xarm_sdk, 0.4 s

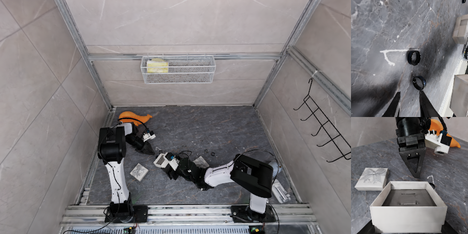R 229 116 84, 52 74 -43, 82 -57 1, 68. L 321 216 27, -23 -69 -68, -39 -58 72, 26. Camera -122 67 901, 64 0 -76, 0 -100 0
right.set_servo_cartesian([229.1, 116.2, 84.5, 178.8, -64.8, 56.6])
right.set_gripper_position(615)
left.set_servo_cartesian([320.8, 215.5, 27.5, 133.7, -7.9, -26.0])
left.set_gripper_position(234)

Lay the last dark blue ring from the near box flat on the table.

right.set_servo_cartesian([229.0, 116.0, 73.2, 178.7, -64.8, 56.7])
right.set_gripper_position(590)
left.set_servo_cartesian([289.0, 247.1, 71.4, 152.4, -9.5, -29.1])
left.set_gripper_position(549)
